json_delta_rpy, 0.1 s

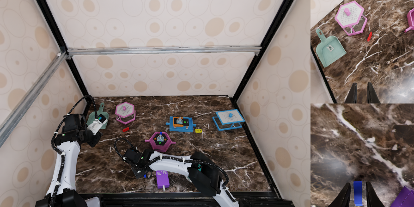R 202 126 23, 21 15 -97, 57 -82 0, 25. L 321 344 198, 61 -21 -77, -56 -80 -22, 14. Camera -109 38 907, 67 2 -74, 2 -100 -1

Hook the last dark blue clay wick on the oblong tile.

{"right": {"position": {"x": 0.8, "y": -0.6, "z": -0.7}, "grip": 0.13}, "left": {"grip": 0.14}}
